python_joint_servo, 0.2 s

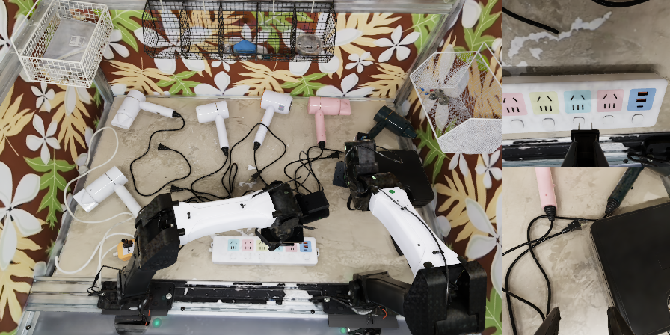R joints 9 70 48 -31 14 17, 325 -286 140, 61 -13 -78, -22 -98 0, 41. L joints -72 118 102 -71 0 -72, 134 -87 104, 2 -5 -100, -1 -100 5, 15. Camera -119 -17 898, 52 2 -86, 2 -100 -1
right.servo_j([0.164, 1.215, 0.836, -0.535, 0.242, 0.305])
right.gripper.move(0.041)
left.servo_j([-1.259, 2.057, 1.787, -1.234, -0.008, -1.257])
left.gripper.move(0.015)

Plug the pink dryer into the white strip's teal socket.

right.servo_j([0.154, 1.204, 0.862, -0.508, 0.283, 0.311])
right.gripper.move(0.042)
left.servo_j([-1.257, 2.086, 1.790, -1.269, -0.010, -1.255])
left.gripper.move(0.000)
